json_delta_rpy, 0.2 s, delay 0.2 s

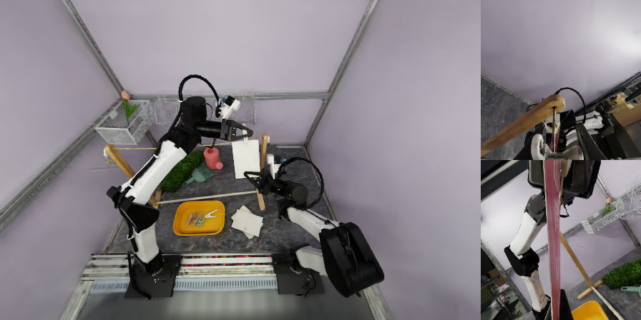R 254 -90 338, 22 92 33, 84 -1 -54, 2. L 338 -95 466, -11 -99 -5, -70 4 72, 30. Camera -49 -63 792, 64 0 -77, -1 -100 0

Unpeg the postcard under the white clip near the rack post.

{"right": {"position": {"x": -0.6, "y": 0.5, "z": -1.9}, "rotation": {"roll": -0.2, "pitch": 0.3, "yaw": 0.0}, "grip": 0.00}, "left": {"position": {"x": 0.5, "y": 0.2, "z": -0.3}, "rotation": {"roll": 0.1, "pitch": 0.1, "yaw": 0.2}, "grip": 0.10}}
